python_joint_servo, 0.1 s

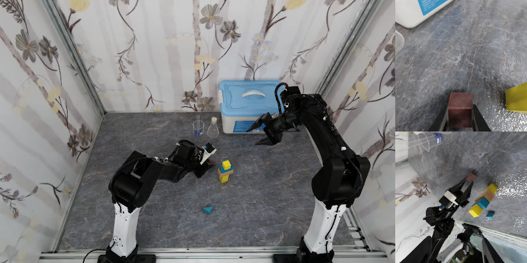R joints 5 113 114 -80 -42 44, 395 -155 244, 7 69 -72, -55 -58 -60, 58. L joints -28 119 58 21 23 16, 401 7 35, 42 -69 -59, -85 -53 1, 29. Camera -124 61 905, 63 0 -77, 0 -100 0
right.servo_j([0.080, 1.972, 1.994, -1.405, -0.742, 0.769])
right.gripper.move(0.058)
left.servo_j([-0.497, 2.071, 1.019, 0.365, 0.404, 0.287])
left.gripper.move(0.029)

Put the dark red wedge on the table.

right.gripper.move(0.059)
left.servo_j([-0.497, 2.110, 1.028, 0.379, 0.395, 0.291])
left.gripper.move(0.022)
